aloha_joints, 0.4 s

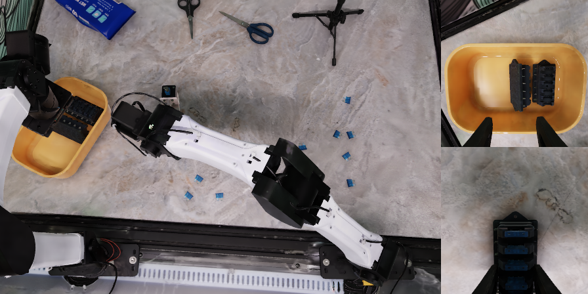R joints 62 140 121 -61 18 60, 286 128 32, 36 0 -93, 2 -100 1, 36. L joints 7 87 71 -63 -17 -56, 295 387 140, 15 31 -94, 90 -43 0, 46. Camera -2 -5 845, 31 3 -95, 1 -100 -3
[0.121, 1.526, 1.240, -1.101, -0.289, -0.976, 0.51, 1.086, 2.448, 2.114, -1.068, 0.319, 1.044, 0.40]

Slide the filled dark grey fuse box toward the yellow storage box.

[0.121, 1.526, 1.240, -1.101, -0.289, -0.976, 0.52, 1.089, 2.457, 2.123, -1.075, 0.323, 1.048, 0.60]
